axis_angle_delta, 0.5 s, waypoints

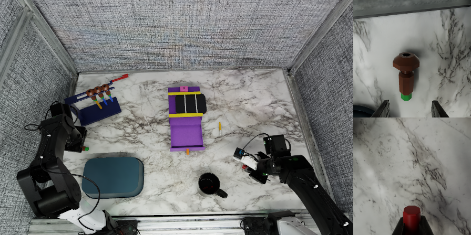R 211 -238 66, 17 28 -94, 86 -50 0, 15. L 333 458 58, 6 15 -99, 99 -12 4, 47. Camera 32 49 914, 44 -1 -90, -2 -100 0

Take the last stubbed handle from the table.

right position: 0.0 0.0 0.0; rotation: 0.34 0.83 0.44 0.1; gripper: 0.0
left position: -0.6 -0.2 -1.3; rotation: -0.42 0.89 -0.14 2.9; gripper: 4.8
